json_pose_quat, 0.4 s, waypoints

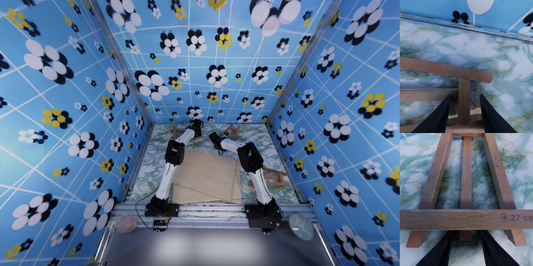R 476 -120 16, 51 -34 -79, -53 -85 3, 47. L 595 122 32, 56 4 -82, 15 -99 5, 49. Camera -114 48 905, 64 3 -77, 1 -100 -3
{"right": {"position": [0.476, -0.120, 0.016], "rotation": [0.102, 0.909, -0.256, 0.312], "gripper": 0.047}, "left": {"position": [0.595, 0.122, 0.032], "rotation": [0.004, 0.952, 0.082, 0.296], "gripper": 0.049}}

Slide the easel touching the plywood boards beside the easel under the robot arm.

{"right": {"rotation": [0.099, 0.910, -0.257, 0.309], "gripper": 0.000}, "left": {"position": [0.593, 0.123, 0.030], "rotation": [-0.001, 0.953, 0.083, 0.292], "gripper": 0.000}}
